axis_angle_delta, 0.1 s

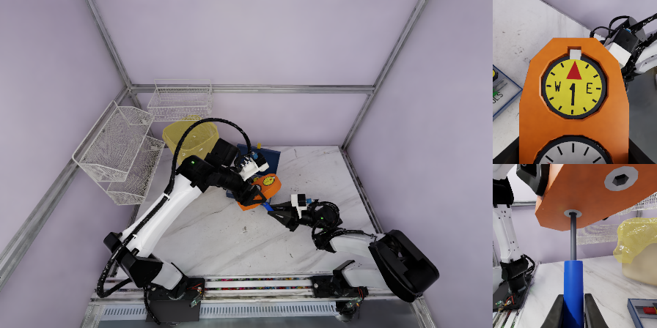R 204 -44 237, 16 98 14, 99 -15 -5, 16. L 222 11 329, 3 -75 -66, -89 -32 33, 68. Camera -128 64 901, 64 -2 -77, -2 -100 2

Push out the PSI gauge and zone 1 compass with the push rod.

right position: 0.0 0.0 0.0; rotation: -0.11 -0.77 -0.63 0.1; gripper: 0.0
left position: 0.0 -0.2 -0.2; rotation: -0.74 0.12 -0.66 0.3; gripper: 2.7
